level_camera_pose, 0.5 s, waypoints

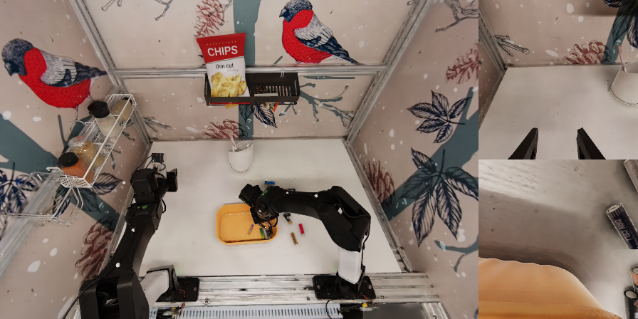R 99 840 376, 9 96 25, 95 -16 27, 13. L -274 644 472, 5 39 92, 100 -1 -5, 37. Camera 858, -1 77 63, 100 1 0
R525710344509596525595484527013 L431661368505539592600499495037

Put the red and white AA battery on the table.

R525687344510596525595484526008
